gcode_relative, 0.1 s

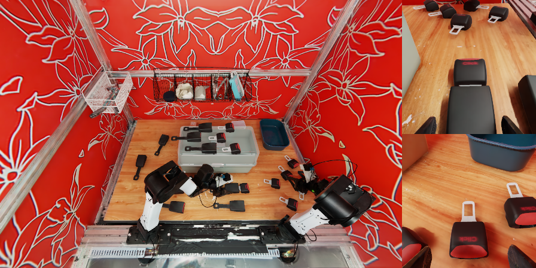R 267 -445 62, 79 35 -51, 40 -92 -1, 73. L 219 -87 37, 3 -92 -40, -100 -2 -3, 65. Camera -129 66 887, 65 0 -76, 0 -100 0

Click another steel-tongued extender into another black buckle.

T1 G91 G1 X0.0 Y0.0 Z0.0 A0.0 B0.0 C0.0 S73.8
T2 G91 G1 X-0.3 Y0.2 Z-0.5 A0.2 B0.0 C0.0 S65.8
